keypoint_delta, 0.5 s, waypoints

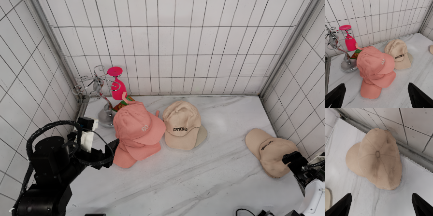R 538 758 315, 20 76 61, 57 42 -71, 91. L -188 519 310, 34 38 86, 93 0 -37, 91. Camera 903, 0 77 64, 100 0 0

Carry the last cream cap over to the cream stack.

R512565474463461516489487548 L499500500498501501506502498
